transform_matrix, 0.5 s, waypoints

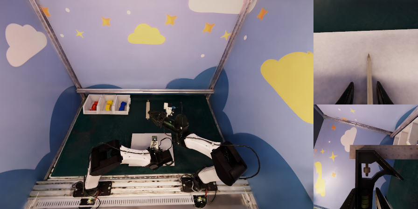R 311 -25 288, 51 85 12, 25 -1 -97, 28. L 218 -42 32, 76 1 -65, -2 -100 -4, 35. Camera -156 -26 891, 67 -5 -74, -4 -100 3
right matrix: 0.827 0.247 0.505 0.311 -0.519 -0.011 0.855 -0.025 0.217 -0.969 0.119 0.288; gripper: 0.028
left matrix: 0.650 -0.024 0.759 0.218 -0.045 -0.999 0.007 -0.042 0.758 -0.039 -0.651 0.032; gripper: 0.035

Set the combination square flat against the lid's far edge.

right matrix: 0.827 0.243 0.507 0.311 -0.520 -0.012 0.854 -0.025 0.214 -0.970 0.117 0.288; gripper: 0.000
left matrix: 0.645 -0.021 0.764 0.221 -0.018 -1.000 -0.013 0.027 0.764 -0.005 -0.645 0.087; gripper: 0.038
